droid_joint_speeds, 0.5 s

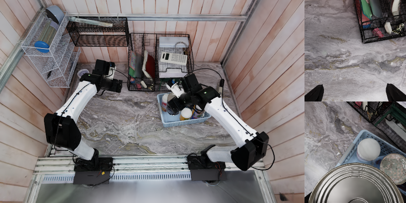R joints 30 72 69 -54 -6 -11, 265 -132 216, 42 36 -83, 66 -75 0, 83. L joints -14 89 79 -47 0 0, 388 205 197, 54 -13 -83, -24 -97 0, 86. Camera -189 0 948, 53 -2 -85, -2 -100 1

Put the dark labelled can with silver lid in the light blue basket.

[-0.01, -0.01, -0.52, 0.51, -0.02, -0.01, 0.22, 0.00, 0.00, 0.00, 0.00, 0.00, 0.00, 0.00]
